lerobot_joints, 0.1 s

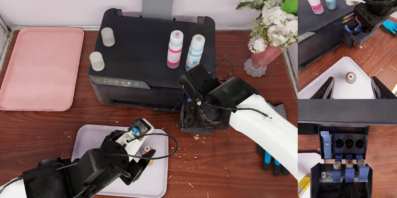R joints 36 89 75 -65 11 39, 276 -152 150, 25 -4 -97, -11 -99 1, 0. L joints -67 63 51 -25 -19 -11, 184 17 222, 58 -56 -58, -71 -70 -3, 58. Camera -4 1 830, 46 -1 -89, -1 -100 0
{"right_j1.pos": 35.8, "right_j2.pos": 88.9, "right_j3.pos": 75.1, "right_j4.pos": -64.8, "right_j5.pos": 10.6, "right_j6.pos": 39.0, "right_grip.pos": 0, "left_j1.pos": -67.2, "left_j2.pos": 62.7, "left_j3.pos": 50.6, "left_j4.pos": -25.1, "left_j5.pos": -19.3, "left_j6.pos": -11.0, "left_grip.pos": 61}

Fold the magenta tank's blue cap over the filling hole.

{"right_j1.pos": 35.7, "right_j2.pos": 88.6, "right_j3.pos": 75.0, "right_j4.pos": -64.7, "right_j5.pos": 11.1, "right_j6.pos": 38.9, "right_grip.pos": 0, "left_j1.pos": -78.5, "left_j2.pos": 60.2, "left_j3.pos": 43.4, "left_j4.pos": -21.9, "left_j5.pos": -36.8, "left_j6.pos": -23.9, "left_grip.pos": 61}
